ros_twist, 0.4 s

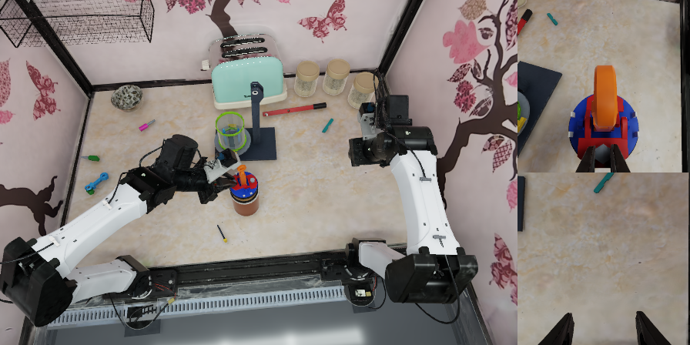R 257 -328 216, 43 0 -90, 2 -100 1, 53. L 216 26 190, 21 -74 -64, -96 -26 -1, 11. Camera -133 -28 915, 45 -3 -89, -8 -100 -1

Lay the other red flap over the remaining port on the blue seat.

right_twist: {linear: {x: 0.000, y: 0.000, z: 0.000}, angular: {x: 0.00, y: 0.00, z: 0.00}}
right_gripper: {position: 0.053}
left_twist: {linear: {x: -0.002, y: -0.003, z: -0.005}, angular: {x: 0.00, y: 0.00, z: 0.00}}
left_gripper: {position: 0.000}
